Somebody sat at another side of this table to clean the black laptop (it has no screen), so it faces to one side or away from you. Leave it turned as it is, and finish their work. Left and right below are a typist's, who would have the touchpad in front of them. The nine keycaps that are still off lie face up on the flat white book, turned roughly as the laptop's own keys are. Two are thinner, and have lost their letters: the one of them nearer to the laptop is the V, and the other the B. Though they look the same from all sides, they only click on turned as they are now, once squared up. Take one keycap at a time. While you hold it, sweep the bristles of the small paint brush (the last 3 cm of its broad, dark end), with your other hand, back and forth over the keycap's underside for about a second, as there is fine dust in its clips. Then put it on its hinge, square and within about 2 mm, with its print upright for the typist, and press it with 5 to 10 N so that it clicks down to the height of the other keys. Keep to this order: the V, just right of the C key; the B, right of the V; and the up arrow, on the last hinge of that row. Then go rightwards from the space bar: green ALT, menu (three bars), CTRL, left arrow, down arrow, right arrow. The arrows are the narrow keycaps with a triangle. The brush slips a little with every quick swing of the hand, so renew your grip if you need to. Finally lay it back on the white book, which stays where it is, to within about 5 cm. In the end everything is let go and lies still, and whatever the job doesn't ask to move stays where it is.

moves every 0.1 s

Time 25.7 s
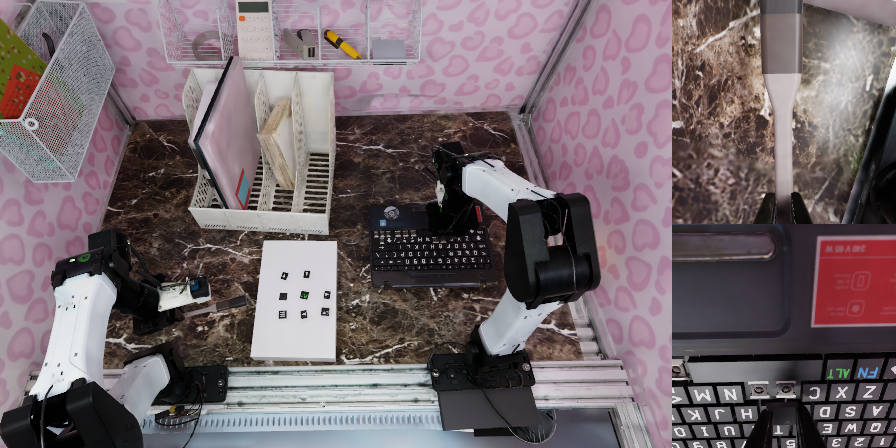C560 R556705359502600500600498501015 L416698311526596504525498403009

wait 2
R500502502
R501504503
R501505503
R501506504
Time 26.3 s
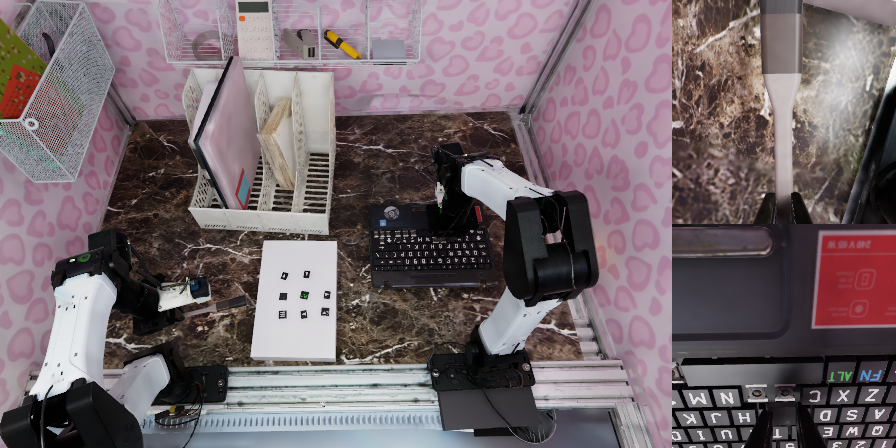C560 R556707359503600499600497501015 L416698311526596504525498403009

R501506504
R501506504
R500503502
R499500501
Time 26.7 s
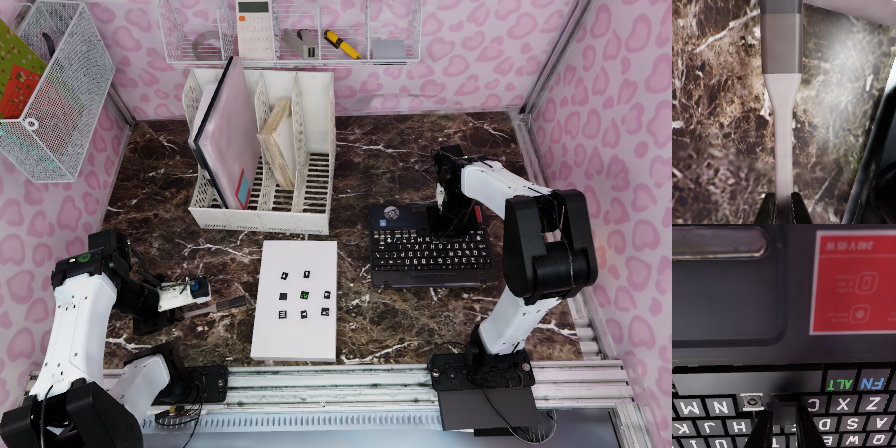C560 R557708359503600499600497501015 L416698311526596504525498403009

hold
hold
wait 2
R499499500502501500514
R499499500502500500510
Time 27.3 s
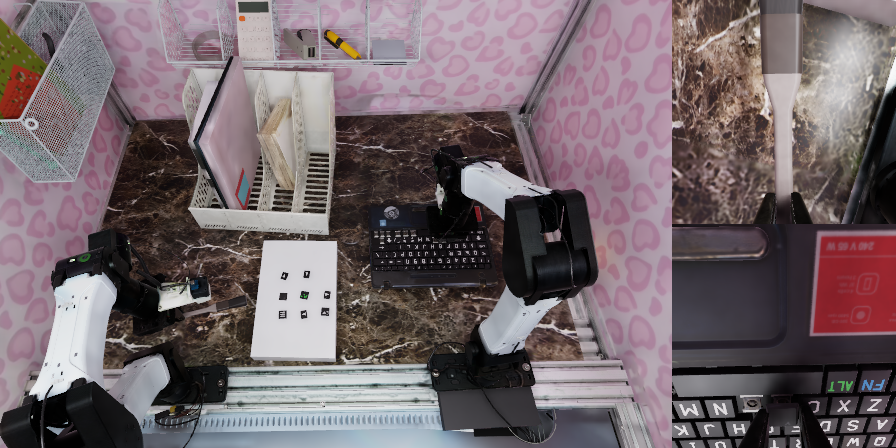C560 R557708359503600499600497501022 L416698311526596504525498403009

R499499501501501500505
R500497502
R500497502
R500497502
R499486502
R499475503
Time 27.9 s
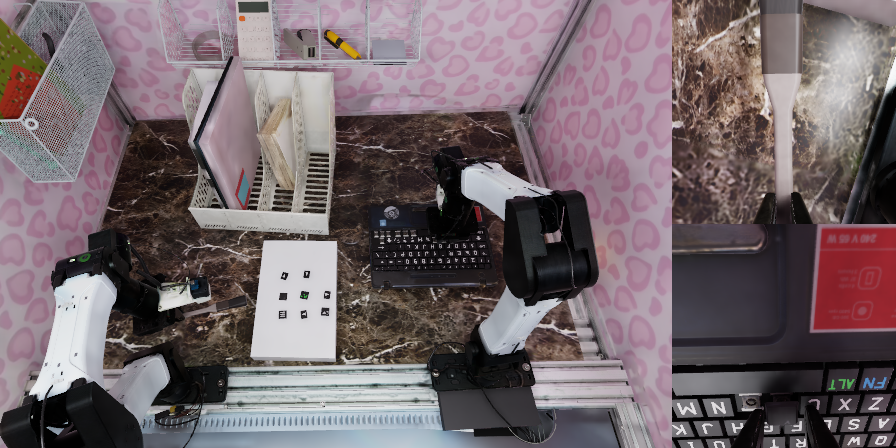C560 R557708358503600499600497501025 L416698311526596504525498403009

R499476503
R500482503
R501490499500500500475
R501493499500500500475
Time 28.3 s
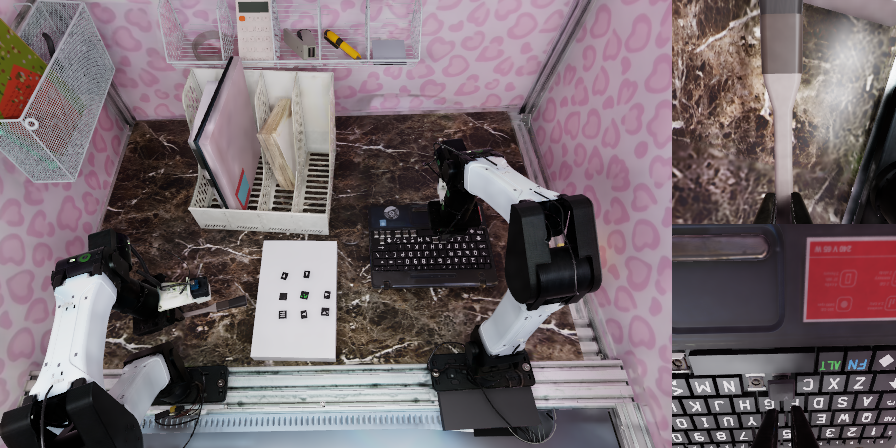C560 R557703359503600500600497501004 L416698311526596505525498403009

R500493501501500500491
R499493503
R499504503
R500515503
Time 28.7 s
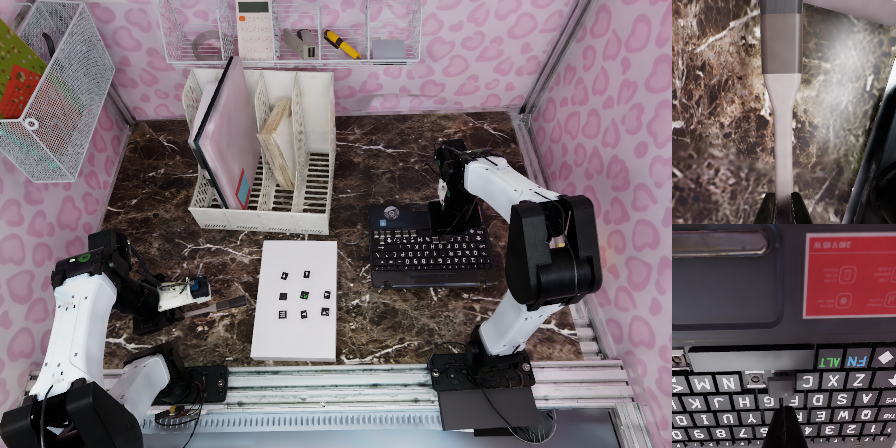C560 R557704359503600500600497501000 L416698311526596505525498403009

R500515503
R500517502
R500516504
R500521503
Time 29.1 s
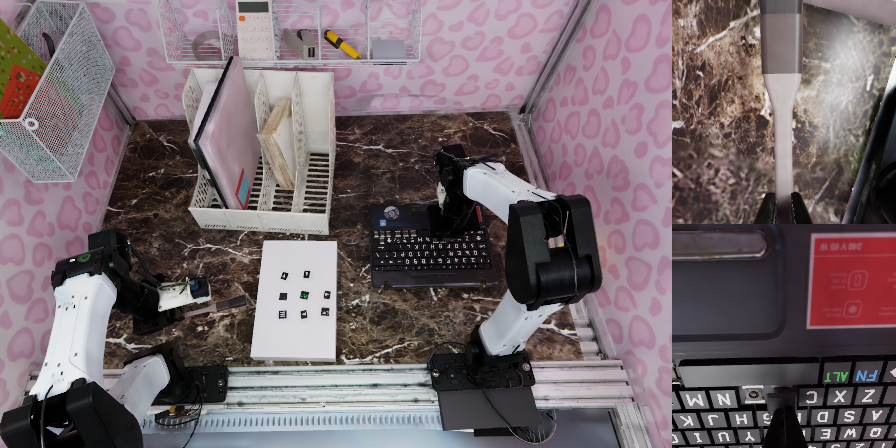C560 R557707359503600502600497501000 L416698311526596505525498403009

R500523502
R500523501
R500524500
R500522500
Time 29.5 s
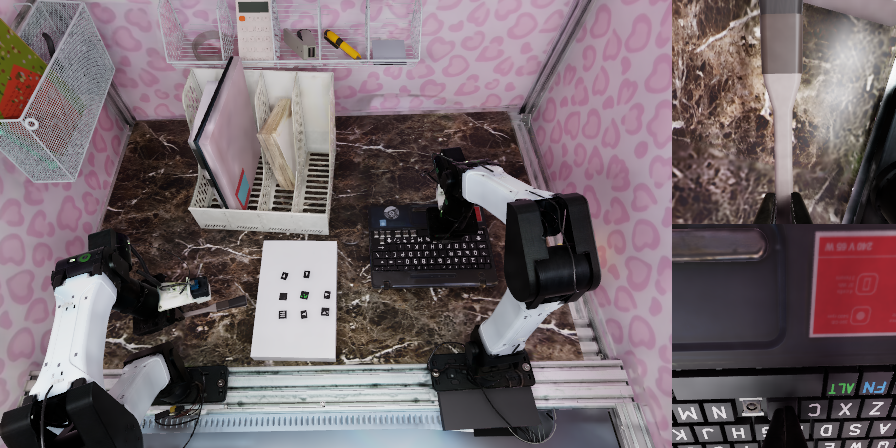C560 R557709359503600502600497501000 L416698311526596505525498403009

R500519499
R500512499
R500505499
R500505499
R500506499
R500506501
R500506501
R500506501
R500506501
R500505501
R500505500
R500505499
